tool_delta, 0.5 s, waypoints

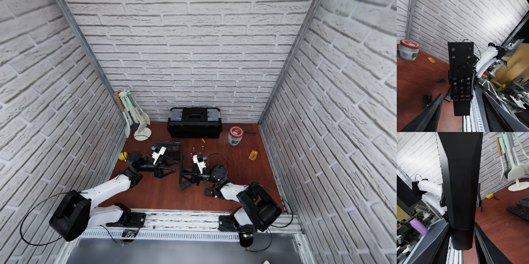R -82 701 306, -99 -11 11, 4 51 86, 40. L -127 671 323, 100 0 -4, -3 -51 -86, 69. Camera 932, 0 77 64, 100 1 0

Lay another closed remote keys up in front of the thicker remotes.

R498500500500499500490 L499499517500500500501
